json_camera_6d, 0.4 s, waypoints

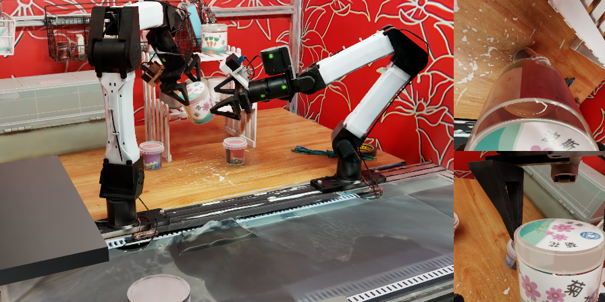R -25 -136 1427, -95 17 26, 10 -64 76, 90. L -96 -160 1451, 41 70 58, 32 -71 63, 83. Camera 550, 0 -95 -33
{"right": {"position": [-0.025, -0.136, 1.427], "rotation": [-0.299, -0.750, -0.590, 0.096, -0.638, 0.764], "gripper": 0.090}, "left": {"position": [-0.096, -0.160, 1.451], "rotation": [-0.853, 0.071, 0.517, 0.321, -0.710, 0.627], "gripper": 0.083}}

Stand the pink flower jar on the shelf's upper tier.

{"right": {"position": [-0.032, -0.132, 1.449], "rotation": [-0.375, -0.726, -0.576, 0.169, -0.664, 0.728], "gripper": 0.091}, "left": {"position": [-0.101, -0.155, 1.446], "rotation": [-0.919, 0.167, 0.357, 0.171, -0.648, 0.743], "gripper": 0.070}}
